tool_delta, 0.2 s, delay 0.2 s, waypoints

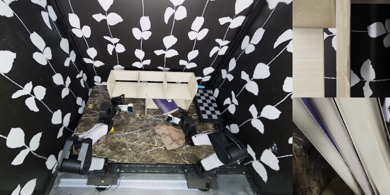R 252 784 482, -19 27 94, 28 -91 31, 92. L -150 649 528, 41 4 91, -1 100 -4, 12. Camera 893, 1 78 63, 100 -2 0

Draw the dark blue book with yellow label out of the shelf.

R532460495506501500501 L500500500500500500488
